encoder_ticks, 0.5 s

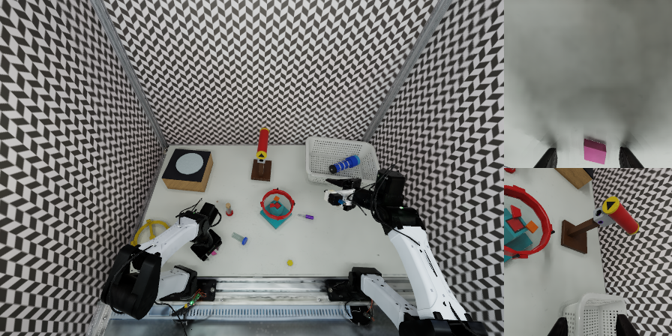R joints -3 53 52 -33 -43 -85, 279 -201 271, 64 65 -42, 61 -9 79, 38. L joints -19 71 32 -55 8 -67, 129 234 16, -13 -12 -98, 74 -67 -1, 49. Camera -118 68 881, 62 0 -79, 0 -100 0
2016,2648,2641,1671,1560,1079,38,1828,2852,2410,1426,2141,1287,49

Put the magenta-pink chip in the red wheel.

2016,2648,2641,1671,1560,1079,39,1823,2857,2407,1442,2143,1286,8
